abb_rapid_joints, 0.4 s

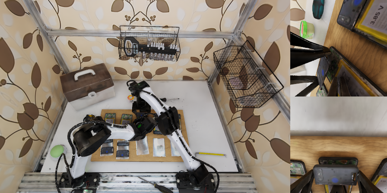R joints 35 155 154 -93 -2 36, 391 -15 46, -9 -1 -100, -2 -100 1, 72. L joints -56 117 64 0 -39 29, 343 -21 35, 78 -4 -63, -60 -34 -72, 2. Camera -123 -33 894, 61 0 -79, 0 -100 1
T_ROB_R: MoveAbsJ [35.4,155.3,153.5,-92.6,-2.0,36.3], vmax, fine, tool0;
T_ROB_R: g_MoveTo 71.8;
T_ROB_L: MoveAbsJ [-55.9,117.2,64.3,0.1,-39.0,28.8], vmax, fine, tool0;
T_ROB_L: g_MoveTo 2.3;

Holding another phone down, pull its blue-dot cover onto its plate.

T_ROB_R: MoveAbsJ [35.2,153.8,151.9,-92.0,-2.1,36.2], vmax, fine, tool0;
T_ROB_R: g_MoveTo 30.8;
T_ROB_L: MoveAbsJ [-55.8,118.9,63.1,-2.0,-36.9,29.2], vmax, fine, tool0;
T_ROB_L: g_MoveTo 2.0;
